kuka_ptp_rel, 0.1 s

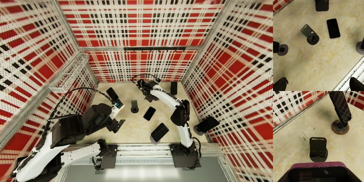R joints 40 126 123 -77 53 80, 435 -117 218, 60 -54 -60, -70 -71 -5, 71. L joints -57 51 81 -78 -14 -5, 144 163 334, 55 -41 -73, -69 -71 -12, 93. Camera -53 54 799, 63 0 -77, 0 -100 0

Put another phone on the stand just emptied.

R: PTP_REL {A1 -0.10, A2 0.48, A3 0.53, A4 -0.39, A5 0.24, A6 0.30}
R: GRIP(30.8)
L: GRIP(93.8)
